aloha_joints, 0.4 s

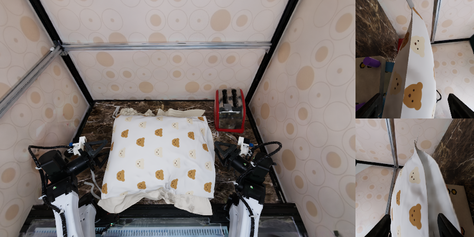R joints -25 22 17 -6 -66 70, 213 -235 239, 74 66 -7, 5 -17 -99, 65. L joints 32 27 23 -17 78 -62, 203 238 256, 69 -72 -7, -5 -15 99, 90. Camera -151 -56 866, 64 -1 -76, -1 -100 0
[0.562, 0.473, 0.404, -0.295, 1.354, -1.076, 0.94, -0.432, 0.378, 0.292, -0.109, -1.156, 1.227, 0.68]

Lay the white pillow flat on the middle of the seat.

[0.564, 0.456, 0.405, -0.272, 1.366, -1.090, 0.94, -0.436, 0.370, 0.297, -0.128, -1.173, 1.224, 0.69]
